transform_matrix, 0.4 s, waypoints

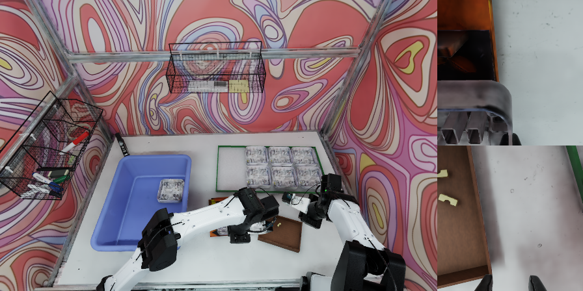R 262 -340 72, 32 15 -93, 86 -46 22, 27. L 191 -79 80, 9 18 -98, -99 -4 -10, 2. Camera -100 -44 873, 66 1 -75, -1 -100 -3
right matrix: 0.398 0.859 0.322 0.262 0.873 -0.462 0.154 -0.340 0.281 0.220 -0.934 0.072; gripper: 0.027
left matrix: 0.059 -0.994 0.091 0.191 -0.983 -0.042 0.179 -0.079 -0.174 -0.100 -0.980 0.080; gripper: 0.002

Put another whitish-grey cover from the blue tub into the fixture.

right matrix: 0.403 0.861 0.311 0.261 0.874 -0.463 0.148 -0.341 0.272 0.212 -0.939 0.071; gripper: 0.028
left matrix: 0.057 -0.995 0.081 0.193 -0.978 -0.039 0.207 -0.082 -0.203 -0.091 -0.975 0.060; gripper: 0.000
